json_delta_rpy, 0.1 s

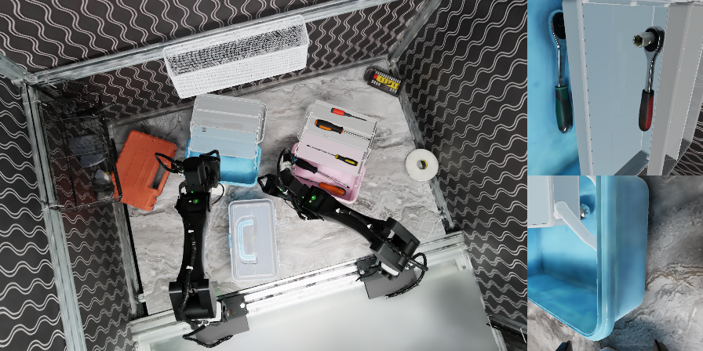R 384 31 98, 50 50 -71, -28 -68 -68, 47. L 492 176 159, 65 -35 -67, 63 -24 74, 43. Camera 212 85 1246, 17 -4 -98, -26 -97 0

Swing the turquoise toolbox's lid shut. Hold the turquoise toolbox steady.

{"right": {"position": {"x": 1.6, "y": 1.3, "z": -2.6}, "grip": 0.49}, "left": {"position": {"x": 8.7, "y": -8.8, "z": -2.8}, "rotation": {"roll": -0.4, "pitch": -2.1, "yaw": 0.2}, "grip": 0.47}}
